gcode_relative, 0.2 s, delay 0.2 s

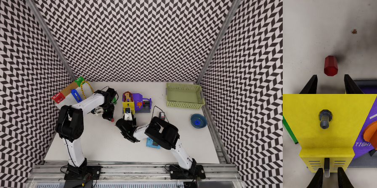R 366 48 60, 95 1 -30, 2 -100 2, 26. L 343 185 60, -1 0 -100, 100 0 -1, 43. Camera -111 -40 878, 63 0 -78, -1 -100 0

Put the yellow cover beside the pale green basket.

T1 G91 G1 X-0.3 Y0.0 Z0.4 A-0.1 B0.0 C-0.1 S26.2
T2 G91 G1 X0.0 Y0.0 Z0.0 A0.0 B0.0 C0.0 S43.8
